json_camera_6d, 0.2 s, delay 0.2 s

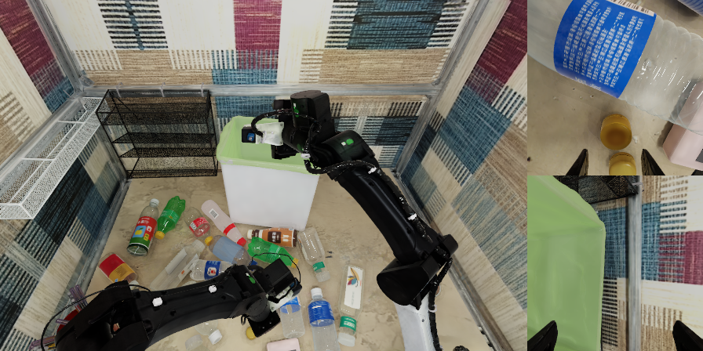R 31 -131 684, -39 -38 84, 3 -91 -40, 92. L 1 367 699, 16 63 76, 48 63 -61, 40. Camera 804, 1 -70 -71
{"right": {"position": [0.031, -0.131, 0.684], "rotation": [-0.922, 0.133, -0.362, 0.026, -0.915, -0.403], "gripper": 0.092}, "left": {"position": [0.001, 0.367, 0.699], "rotation": [0.863, -0.464, 0.202, 0.481, 0.627, -0.613], "gripper": 0.040}}

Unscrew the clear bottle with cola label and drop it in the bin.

{"right": {"position": [0.021, -0.079, 0.646], "rotation": [-0.890, 0.084, -0.448, 0.024, -0.973, -0.230], "gripper": 0.093}, "left": {"position": [-0.001, 0.345, 0.674], "rotation": [0.858, -0.483, 0.175, 0.482, 0.640, -0.598], "gripper": 0.041}}
